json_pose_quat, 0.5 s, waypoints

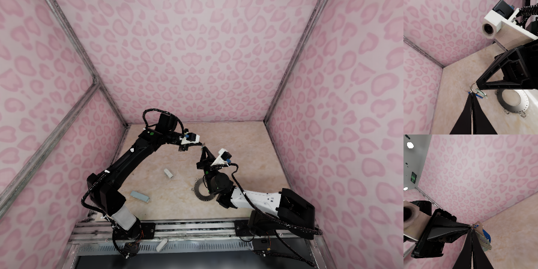R 284 -62 307, 96 19 20, 27 -65 -71, 1. L 313 -35 312, 1 -91 -42, -90 18 -40, 2. Camera -101 -45 888, 63 0 -77, -2 -100 -1
{"right": {"position": [0.284, -0.062, 0.307], "rotation": [0.374, -0.603, 0.193, -0.678], "gripper": 0.001}, "left": {"position": [0.313, -0.035, 0.312], "rotation": [0.283, 0.447, -0.714, 0.458], "gripper": 0.002}}

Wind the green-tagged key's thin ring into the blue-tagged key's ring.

{"right": {"position": [0.285, -0.070, 0.313], "rotation": [0.492, -0.545, 0.311, -0.603], "gripper": 0.000}, "left": {"position": [0.309, -0.039, 0.318], "rotation": [0.376, 0.509, -0.559, 0.536], "gripper": 0.000}}
